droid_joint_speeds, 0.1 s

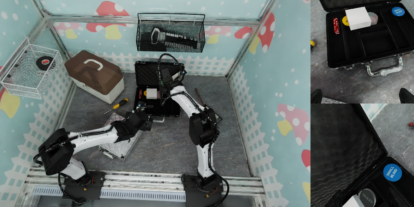R joints 27 121 105 -34 29 66, 526 -133 170, 72 -19 -67, -58 -69 -43, 57. L joints -53 91 54 -11 -28 -26, 310 29 122, 73 -19 -65, -25 -97 0, 97. Camera -108 -49 945, 53 1 -85, 4 -100 2

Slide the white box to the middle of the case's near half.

[-0.04, 0.05, 0.13, -0.21, -0.09, 0.22, 0.42, 0.09, 0.29, 0.29, -0.08, -0.01, -0.06, 0.00]
